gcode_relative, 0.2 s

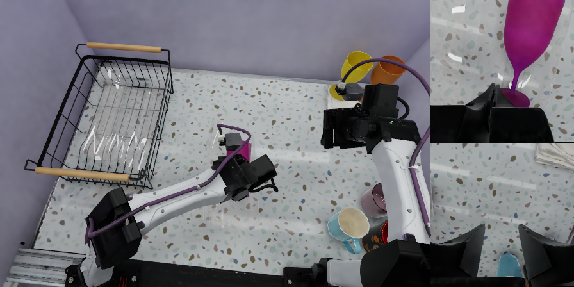R 359 -337 182, 54 6 -84, 10 -99 0, 56. L 268 -43 87, 56 11 -82, 14 -99 -3, 0. Camera 5 -14 867, 44 1 -90, 1 -100 0

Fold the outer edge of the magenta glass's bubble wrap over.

T2 G91 G1 X0.5 Y20.3 Z-8.0 A0.2 B0.0 C0.0 S0.0
